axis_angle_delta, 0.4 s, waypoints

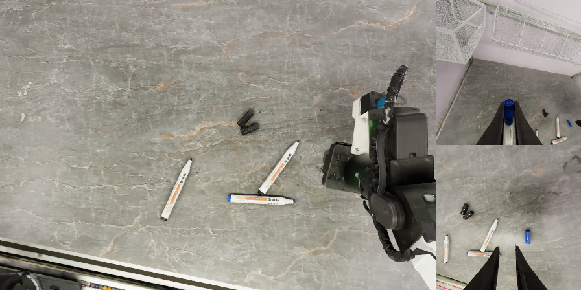R 334 -177 99, 28 20 -94, 5 -98 -19, 24. L 372 333 359, 86 -11 -50, 2 -97 24, 14. Camera 233 9 748, 13 2 -99, 20 -98 1

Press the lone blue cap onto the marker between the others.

right position: 0.1 -2.7 -2.3; rotation: -0.81 0.56 0.17 10.5
left position: 0.9 5.3 5.3; rotation: 0.64 -0.39 0.66 14.8; gripper: 0.0
